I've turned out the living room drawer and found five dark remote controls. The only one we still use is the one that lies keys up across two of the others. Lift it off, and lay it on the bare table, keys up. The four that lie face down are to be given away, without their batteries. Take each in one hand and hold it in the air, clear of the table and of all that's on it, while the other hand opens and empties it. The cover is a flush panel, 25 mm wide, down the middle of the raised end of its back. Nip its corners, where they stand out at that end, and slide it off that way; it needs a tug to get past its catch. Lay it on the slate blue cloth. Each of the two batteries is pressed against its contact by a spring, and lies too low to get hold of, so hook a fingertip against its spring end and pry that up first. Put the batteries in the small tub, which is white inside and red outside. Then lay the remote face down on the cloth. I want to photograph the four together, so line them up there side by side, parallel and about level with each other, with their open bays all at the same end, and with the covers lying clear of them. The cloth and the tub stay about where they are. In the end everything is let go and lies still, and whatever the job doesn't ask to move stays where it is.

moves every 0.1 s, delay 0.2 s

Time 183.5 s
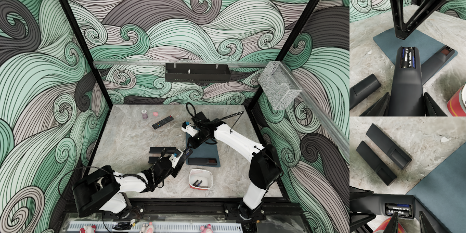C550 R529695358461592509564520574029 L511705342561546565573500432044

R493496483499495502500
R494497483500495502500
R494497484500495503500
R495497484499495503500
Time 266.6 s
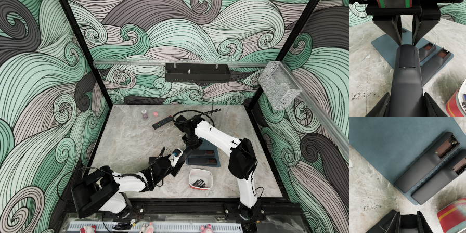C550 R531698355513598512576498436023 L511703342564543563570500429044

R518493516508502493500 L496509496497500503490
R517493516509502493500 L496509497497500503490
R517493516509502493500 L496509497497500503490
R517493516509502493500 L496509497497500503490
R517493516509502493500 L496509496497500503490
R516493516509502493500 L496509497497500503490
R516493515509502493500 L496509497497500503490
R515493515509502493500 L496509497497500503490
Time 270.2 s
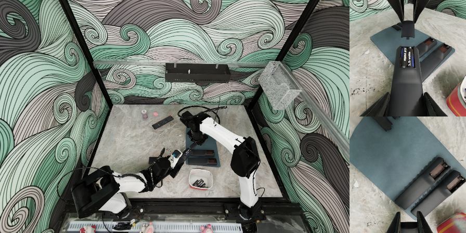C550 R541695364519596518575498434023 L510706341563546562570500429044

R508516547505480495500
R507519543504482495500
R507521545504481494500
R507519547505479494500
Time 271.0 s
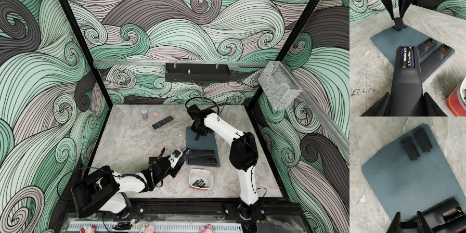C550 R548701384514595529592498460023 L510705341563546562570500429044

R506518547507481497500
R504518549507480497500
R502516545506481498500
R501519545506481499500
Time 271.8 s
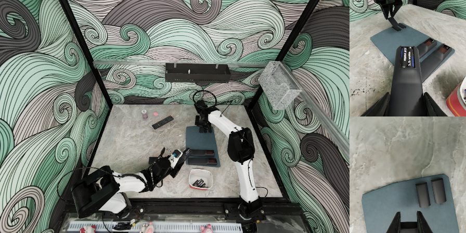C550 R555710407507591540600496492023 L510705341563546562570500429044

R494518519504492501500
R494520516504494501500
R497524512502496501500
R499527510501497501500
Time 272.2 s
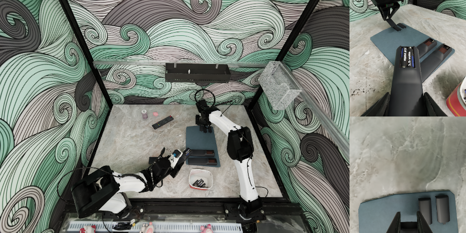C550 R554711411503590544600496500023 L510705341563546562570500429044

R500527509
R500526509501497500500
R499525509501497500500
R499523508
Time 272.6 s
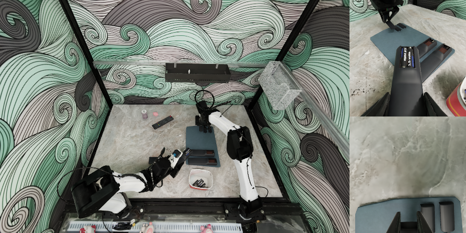C550 R554715412502590544600497503023 L510705341563546562570500429044

R499520507
R499518506
R499516506
R499516506
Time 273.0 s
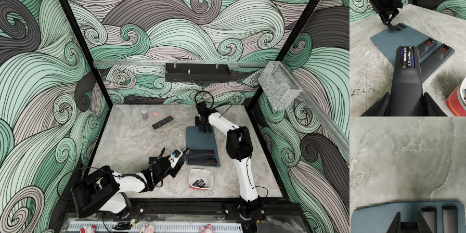C550 R554716413502589545600496504023 L510705341563546562570500429044

R500517505
R500514504
R500508503
R500501502
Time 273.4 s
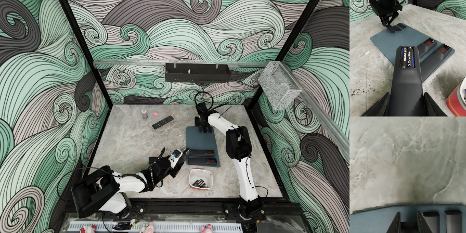C550 R554720414501590544600496505023 L510705341563546562570500429044

hold
hold
hold
hold
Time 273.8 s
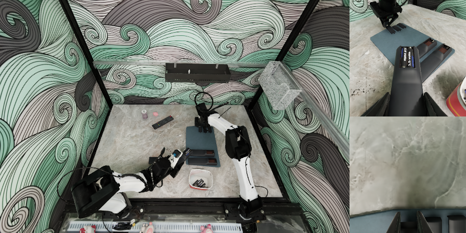C550 R554720415501589545600497505023 L510705341563546562570500429044

hold
R500501499500500500514
R500501499500500500506
hold
R500498501
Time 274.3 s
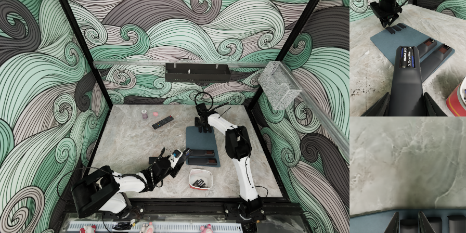C550 R554721414501589545600497505033 L510705341563546562570500429044

R499497501
R499497501
R499497501
R499494502
R499491502
R499484502
R499477502
R499469501
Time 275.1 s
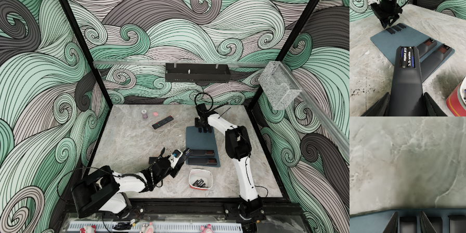C550 R554721414501589545600497505030 L510705341563546562570500429044

R500464500
R497462490499497501500
R494460481499493502500
R489463467498489503500
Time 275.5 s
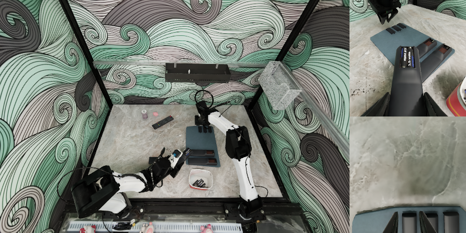C550 R554715415500589545600497505030 L510705341563546562570500429044

R484463459499485504500
R481465458500484505500
R474469459501482506500
R471472460501481507500
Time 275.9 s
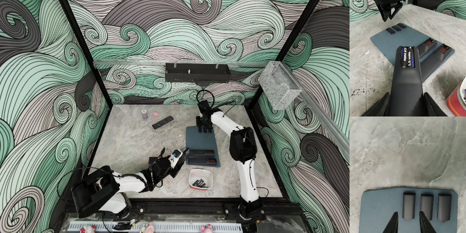C550 R553709405495591540599499515030 L510705341563546562570500429044

R472473460501481507500
R473472460501481507500
R474472460501480507500
R474473459501481507500
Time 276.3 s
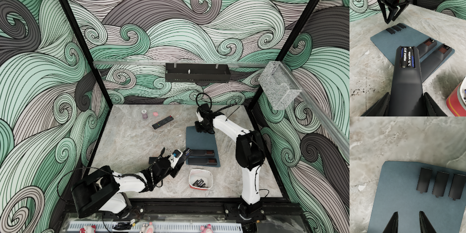C550 R548706393484592536595504531030 L510705341563546562570500429044

R474474457500480506500
R474475456499480506500
R475476456499481506500
R478478452497481505500
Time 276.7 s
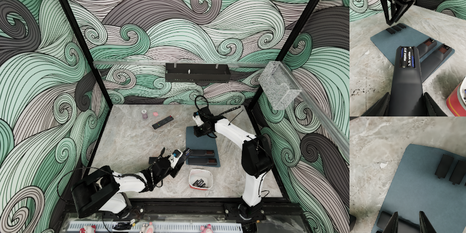C550 R541701382473591531588509547030 L510705341563546562570500429044

R479480449496481505500
R479481449496481504500
R480482448495481504500
R482483451495482503500
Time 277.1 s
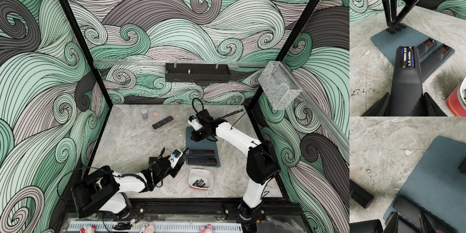C550 R535697370465591524578514561030 L510705341563546562570500429044

R485485455495484503500
R488487460495486503500
R492489469496490502500
R494495475497492502500
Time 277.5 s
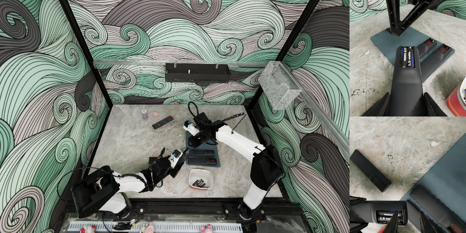C550 R530695360460590515567518572030 L510705341563546562570500429044

R495499478497493502500
R496501479497494502500
R494498482498494502500
R493496484500494503500
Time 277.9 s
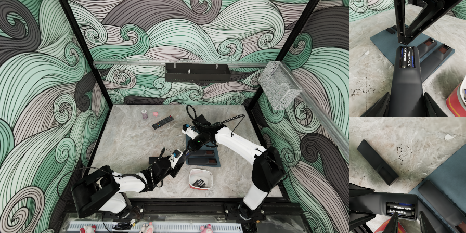C550 R529697356460591509563520574030 L510705341563546562570500429044

R492495485500494503500
R493496485500495503500
R493495487500495503500
R494494488500496503500
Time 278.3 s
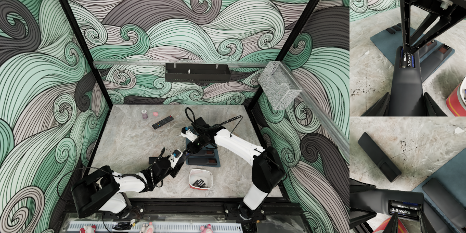C550 R528699353459591507561521576030 L510705341563546562570500429044

R495492490500496503500
R495491491501497503500
R495491492501497503500
R495490492500497503500
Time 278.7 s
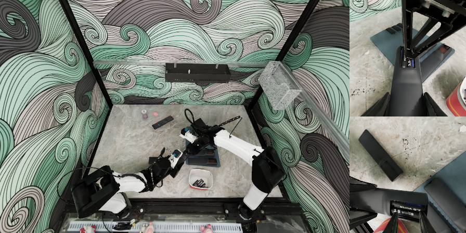C550 R528700353459591506560521577030 L510705341563546562570500429044

R495490492500497503500
R496491492500498503500
R498494495
R501498497
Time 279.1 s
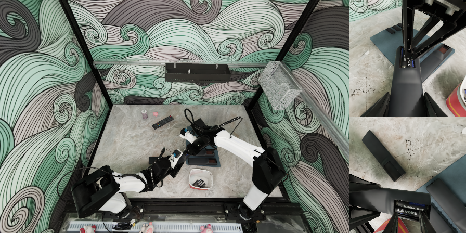C550 R526698351457590506558522578030 L510705341563546562570500429044

R501502498
R502503499
R502503499
R502503499
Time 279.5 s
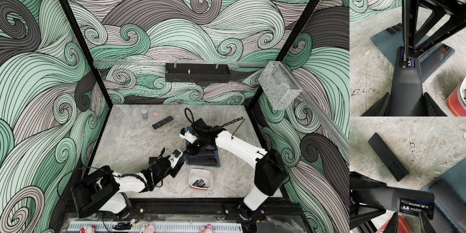C550 R526697351456589506557523579030 L510705341563546562570500429044

R502502500
R501502500
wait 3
R500503501499500499518
R500505502499500498518
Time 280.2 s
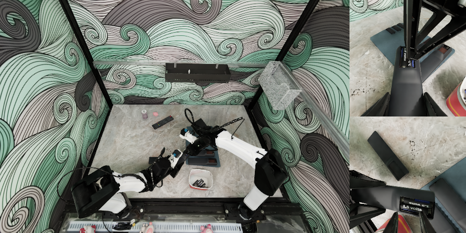C550 R526697350456590506557523579030 L510705341563546562570500429044

R500508502498500498510
R500511503498500498500
R499512503498500497500
R499511503498500498500
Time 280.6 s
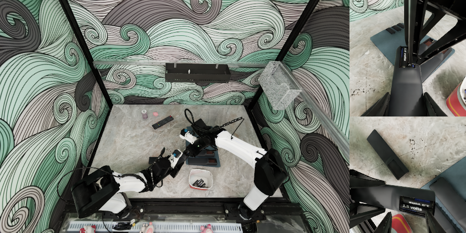C550 R527698350457590505558524578047 L510705341563546562570500429044

R500511504498501498500
R501511505498501498500 L500498500
R501510506498501498500 L501497501
R502509506 L501496501
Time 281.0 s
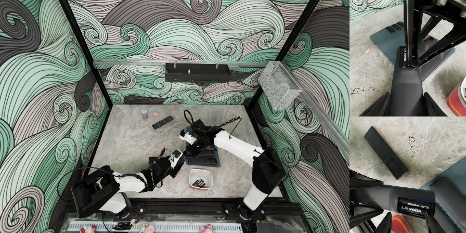C550 R527700350458591503558524578047 L510706341563548562570500429044

R502508507501502496500 L501495501
R503508507502502495500 L502494501
R503508508504502494500 L502494501
R504509509505502493500 L501494502
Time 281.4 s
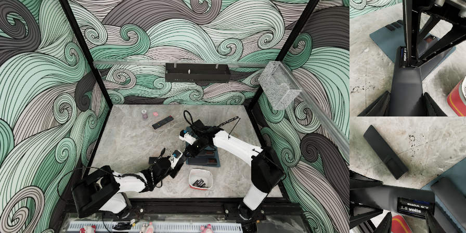C550 R527701350458591503558524578047 L510707341562548561570500429044

R504508508504502493500 L500495502
R504508507503502494500 L501495501
R504507507502502495500 L501496501
R504507507502503496500 L501496501
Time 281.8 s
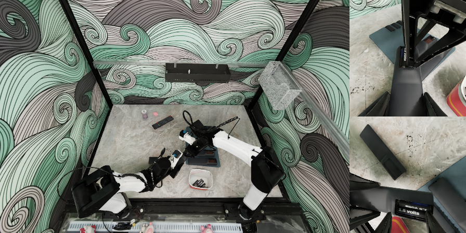C550 R527701351460592505558521578047 L510706341563548561570500429044

R504507507502503496500 L501496502
R504507507501502496500 L501496501
R504506506501502496500 L501496501
R503506504500502497500 L501496501
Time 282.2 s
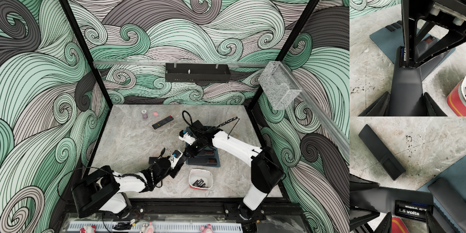C550 R526701351461592506559520579047 L510706341562548562570500429044

R505505503500502497500 L502496500
R505504503 L502496500
R505504502 L503496499
R505504502 L503495500
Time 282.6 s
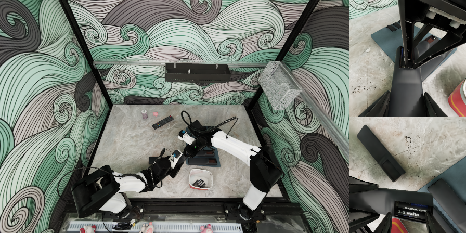C550 R526701351462592506559520578047 L510707341562548562571501429044

R505504502 L502496500
R505504502 L502496500
R505504502 L502496500
R505504502 L502496500
R505504502 L502496500
R505504502 L502496500
R502503498499501499475 L502496500
R498503495498501501475 L502496500
R492501488495500504486 L501496501
R484499481492498507500 L501496501
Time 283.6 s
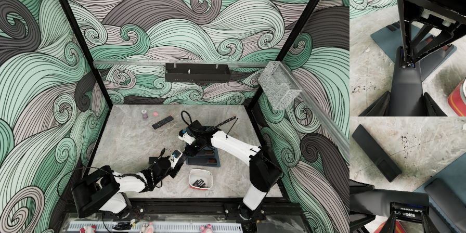C550 R528702353466593509562515577022 L510707341562548562570501429044

R483493479492497508500 L501496501
R482488478491497509500 L501496502
R480482477490496510500 L501496502
R478476475490495511500 L501496502
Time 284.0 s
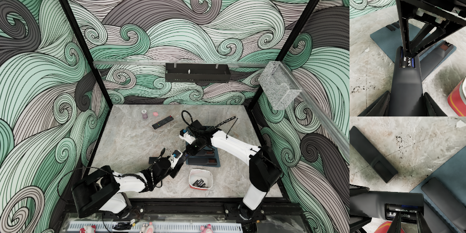C550 R528702353466593509564516575022 L510707341562548562570500429044

R476472474489494512500 L501497502
R474471473488494514500 L500500501
R473469473488493516500 L499502500
R471467472487493517500 L498506499498500503490
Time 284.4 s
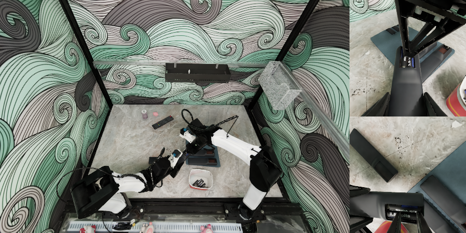C550 R528699353467594509566516573022 L511704342564545563570500429044

R470466472487492517500 L498508499498500503490
R469464472488491517500 L497511498497500504490
R469462472489491518500 L497513498497500505490
R468460472490491518500 L496515497496500506490
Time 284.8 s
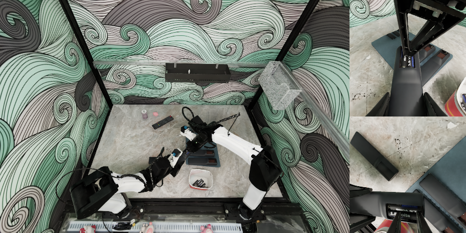C550 R529695354468595507568517571022 L511702342565541564570499429044

R468458472490491518500 L496515497496500506490
R471460472490491517500 L496514498496500505490
R477469476492492514500 L496514497496500505490
R482477480493494511500 L496514497496500505490
